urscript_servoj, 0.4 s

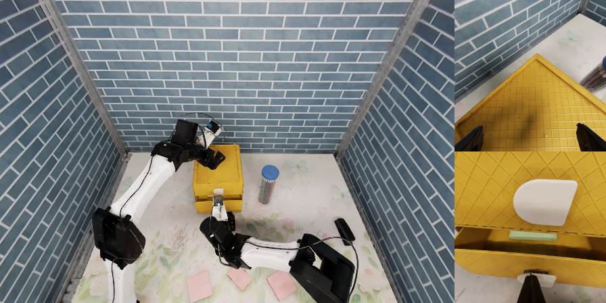R joints 60 108 61 16 45 24, 344 43 128, 91 16 -38, 17 -99 0, 0. L joints -21 117 119 -43 15 14, 506 64 274, 58 -51 -63, -66 -75 -1, 93. Camera -65 0 888, 68 1 -73, 2 -100 0
servoj([1.0405, 1.8909, 1.0569, 0.2708, 0.7824, 0.4189]) # right
rq_move(255) # right
servoj([-0.3713, 2.0361, 2.0742, -0.7479, 0.2666, 0.2387]) # left
rq_move(1) # left

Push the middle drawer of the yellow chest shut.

servoj([0.9964, 1.9635, 1.0794, 0.3945, 0.7823, 0.3682]) # right
rq_move(0) # left
